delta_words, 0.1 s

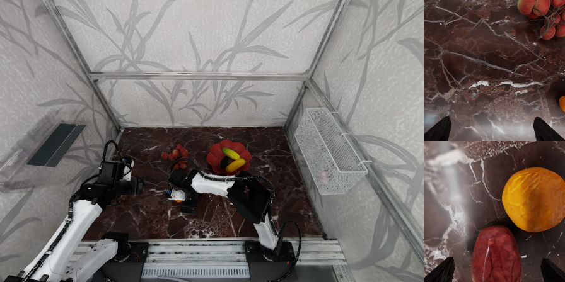R -98 850 328, -12 99 2, 11 -1 99, 89. L -344 720 364, 0 83 56, 100 1 0, 84. Camera 888, 0 76 65, 100 -1 0

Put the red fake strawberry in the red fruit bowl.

R down 14 near 1 ccw 1 open 1 L right 0 open 1
